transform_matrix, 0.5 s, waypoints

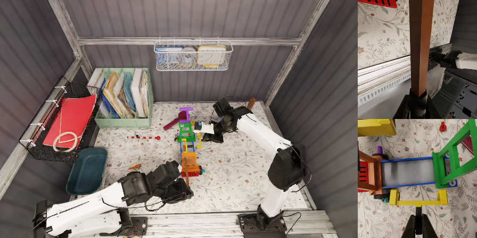R 344 -76 169, 6 51 -86, 100 -6 3, 7. L 77 26 197, 3 -71 -71, 3 -71 71, 17. Camera -107 67 894, 63 -1 -78, -2 -100 0
right matrix: 0.032 0.998 0.059 0.344 0.861 -0.057 0.506 -0.076 0.508 0.035 -0.861 0.169; gripper: 0.007
left matrix: 0.999 0.027 0.031 0.077 0.040 -0.708 -0.705 0.026 0.003 0.706 -0.708 0.197; gripper: 0.017

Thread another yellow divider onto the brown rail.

right matrix: 0.034 0.999 0.039 0.345 0.856 -0.049 0.515 -0.072 0.517 0.016 -0.856 0.164; gripper: 0.000
left matrix: 0.999 0.022 0.028 0.077 0.035 -0.707 -0.706 0.026 0.004 0.707 -0.707 0.197; gripper: 0.000
